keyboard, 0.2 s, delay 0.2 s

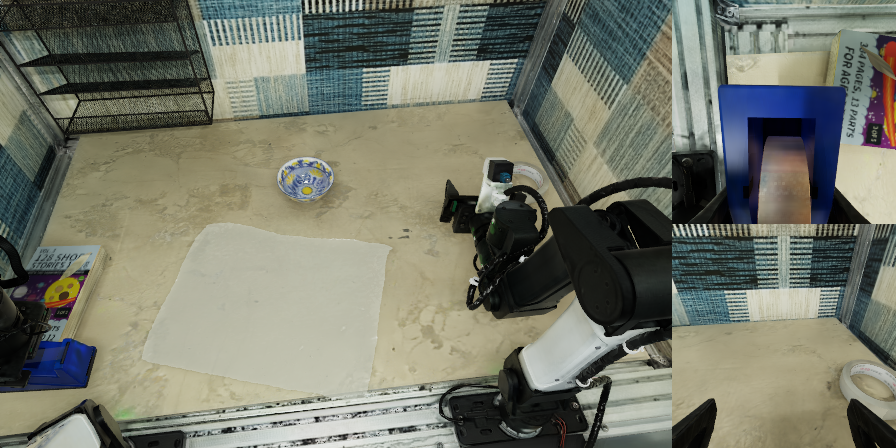R 250 594 532, 1 12 99, 100 2 -1, 92. L -452 604 216, -26 97 0, -6 -1 100, 56. Camera 718, -1 80 60, 100 1 0

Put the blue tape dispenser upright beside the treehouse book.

L> d1 x40
